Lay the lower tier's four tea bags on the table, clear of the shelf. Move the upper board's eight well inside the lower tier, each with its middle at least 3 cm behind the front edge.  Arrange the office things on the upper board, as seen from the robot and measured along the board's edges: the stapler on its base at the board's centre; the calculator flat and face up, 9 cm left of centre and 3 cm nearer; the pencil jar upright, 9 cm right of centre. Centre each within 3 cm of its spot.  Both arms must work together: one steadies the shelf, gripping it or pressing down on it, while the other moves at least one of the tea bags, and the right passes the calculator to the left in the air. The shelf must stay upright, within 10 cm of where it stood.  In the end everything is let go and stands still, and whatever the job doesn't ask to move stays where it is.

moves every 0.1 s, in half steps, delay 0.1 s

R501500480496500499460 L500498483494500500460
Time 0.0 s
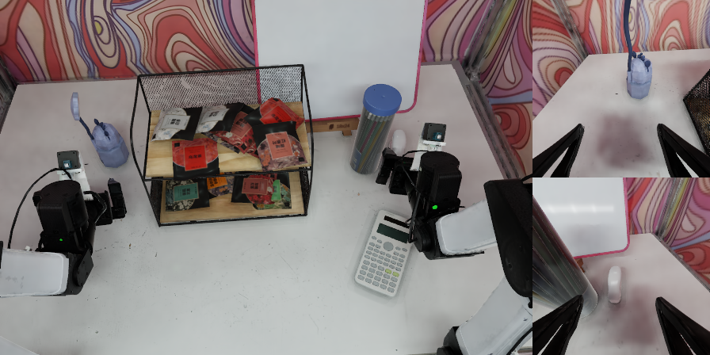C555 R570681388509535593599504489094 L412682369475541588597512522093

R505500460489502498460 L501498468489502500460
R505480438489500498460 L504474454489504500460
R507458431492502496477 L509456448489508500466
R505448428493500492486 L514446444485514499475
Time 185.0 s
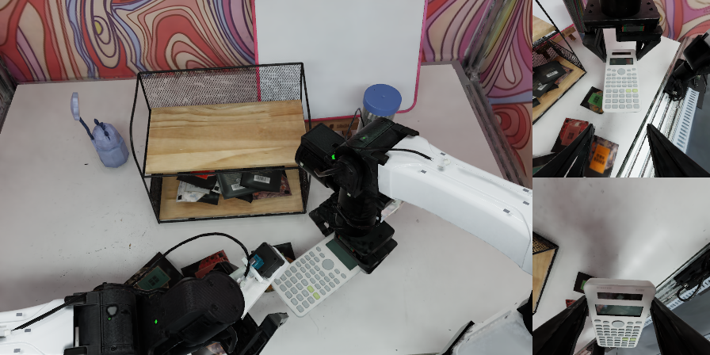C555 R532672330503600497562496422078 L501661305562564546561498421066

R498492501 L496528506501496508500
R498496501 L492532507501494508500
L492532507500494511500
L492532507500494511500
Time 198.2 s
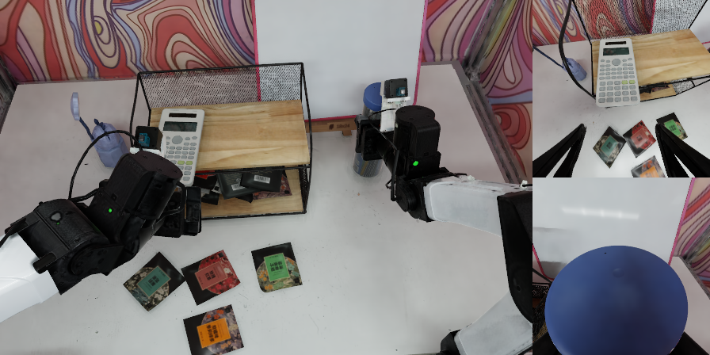C555 R550662397490535593599498511061 L459648342507567574600501490089

R486300492510500503490 L413486430501540502500
R488310490505500502490 L428494437501542502500
R490332489 L450494444501544502500
R486350486 L473492450501544502500
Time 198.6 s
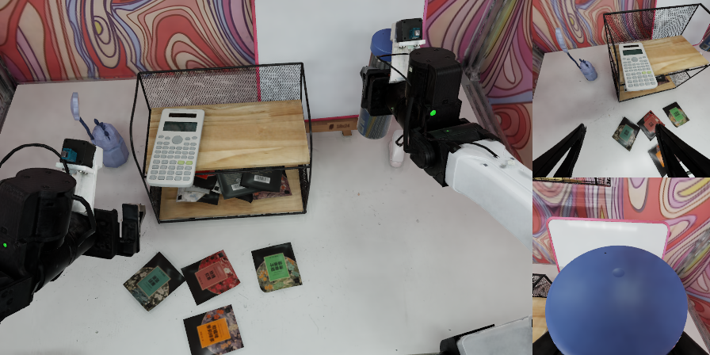C555 R548628399490530595599498511061 L440642332516562577598499481089

R481356483496504501490 L484494457501542502500
R458366477497502503490 L494492460502540499500
R438380476497500503490 L495488463505538496500
R404414469497496503490 L498482467507538495500
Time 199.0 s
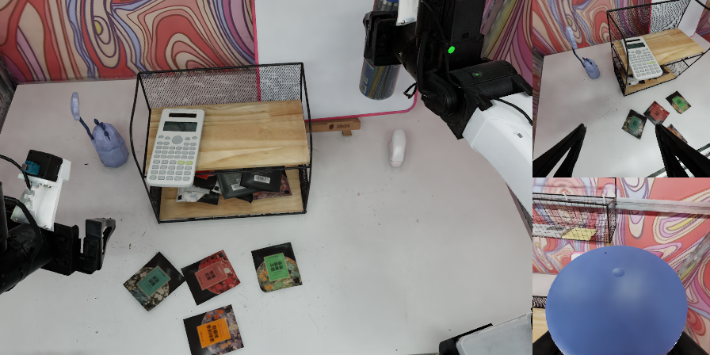C555 R541603397489529595599498512061 L432643328522563574596499472089

R383438464499494503490 L501476468509538495500
R366462460501492504490 L505468468513538495500
R360472462505490507490 L507468472513538495500
R378474468510494511490 L503470473513534495500
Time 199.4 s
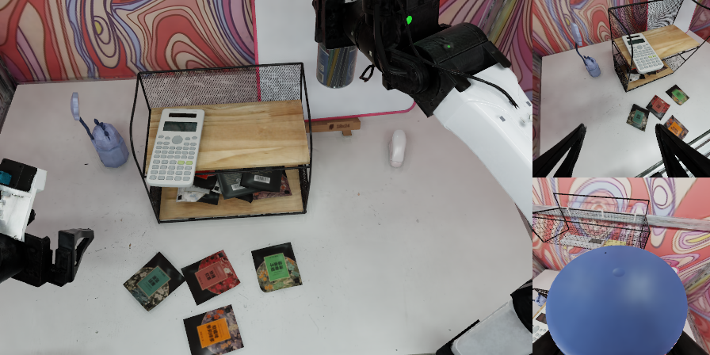C555 R517596390479531593597497523061 L426642324527562573594499466089

R395472475514496514490 L500470477513532495500
R432488482516498515490 L505472479513528495500
R458500490518498521490 L511476483513524495500
R485534499518500521490 L519478487512520498500
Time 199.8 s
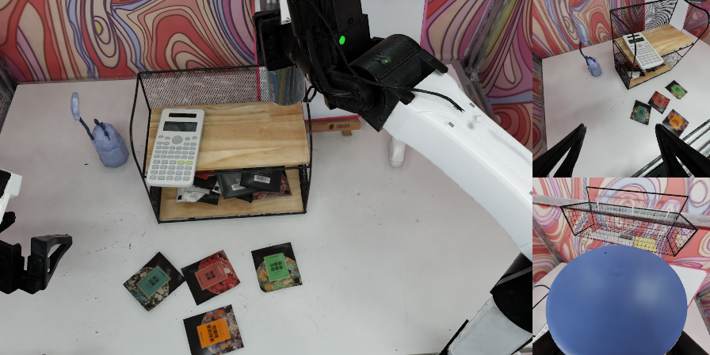C555 R501602385473531591595495530061 L421641322532562572592498461089

R502558499516500520490 L519478489510516498500
R510550498518502519490 L514478493510512498500
R508528499521502522490 L509480495508508497500
R506500500521502522490 L508480497507506495500
